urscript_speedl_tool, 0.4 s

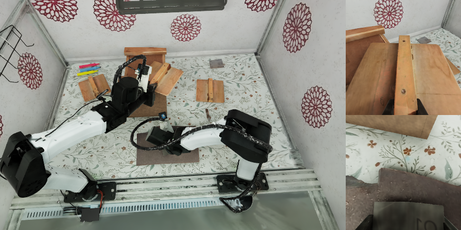R -45 825 406, -18 77 62, 96 0 28, 63. L -91 611 521, 42 35 84, 89 -1 -45, 19. Camera 861, -2 85 53, 100 2 0

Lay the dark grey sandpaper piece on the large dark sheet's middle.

speedl(in_tool([-0.006, 0.000, 0.006, 0.00, 0.00, 0.00]), a=5) # right
rq_move(90) # right
speedl(in_tool([0.000, 0.000, 0.000, 0.00, 0.00, 0.00]), a=5) # left
rq_move(255) # left
